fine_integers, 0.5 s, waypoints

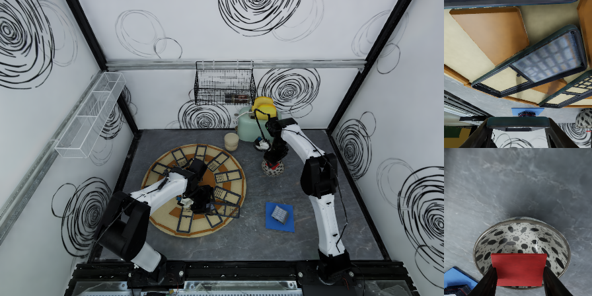R 452 -179 80, -2 0 -100, 69 -72 -1, 51. L 227 112 86, -7 -46 -89, 99 -14 -1, 54. Camera -123 66 885, 64 0 -77, 0 -100 0
45246,-17865,8035,-29068,-11752,238,5061,22740,11153,8581,20960,18293,-5247,5363

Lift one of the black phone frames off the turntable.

45256,-17869,8332,-29049,-11823,110,4550,22778,10373,8902,21169,17973,-5363,4280
